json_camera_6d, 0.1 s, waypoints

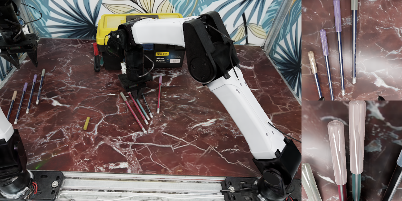R -52 -14 750, -1 74 67, 90 -28 32, 6. L -410 -121 695, -2 72 70, 97 -14 18, 49. Camera 534, 3 -71 -70
{"right": {"position": [-0.052, -0.014, 0.750], "rotation": [-0.428, -0.613, 0.665, 0.904, -0.283, 0.320], "gripper": 0.006}, "left": {"position": [-0.410, -0.121, 0.695], "rotation": [-0.229, -0.682, 0.695, 0.973, -0.143, 0.181], "gripper": 0.049}}

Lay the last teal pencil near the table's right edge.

{"right": {"position": [-0.048, -0.045, 0.719], "rotation": [-0.426, -0.620, 0.659, 0.905, -0.285, 0.317], "gripper": 0.000}, "left": {"position": [-0.410, -0.120, 0.695], "rotation": [-0.238, -0.682, 0.692, 0.971, -0.148, 0.189], "gripper": 0.050}}
